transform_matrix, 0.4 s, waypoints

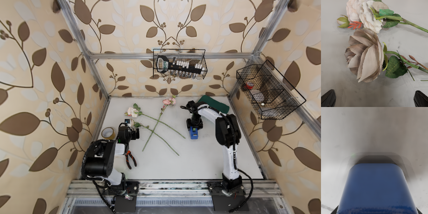R 380 -170 31, -6 -2 -100, 1 -100 2, 61. L 364 288 52, 82 -4 -57, -3 -100 3, 93. Camera -126 65 905, 64 1 -77, 0 -100 -1
right matrix: 0.998 0.012 -0.064 0.380 0.010 -1.000 -0.024 -0.170 -0.064 0.023 -0.998 0.031; gripper: 0.061
left matrix: 0.567 -0.027 0.823 0.364 0.013 -0.999 -0.042 0.288 0.824 0.034 -0.566 0.052; gripper: 0.093

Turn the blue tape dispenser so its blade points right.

right matrix: 0.783 0.622 -0.014 0.369 0.622 -0.783 -0.009 -0.158 -0.016 -0.002 -1.000 0.060; gripper: 0.042
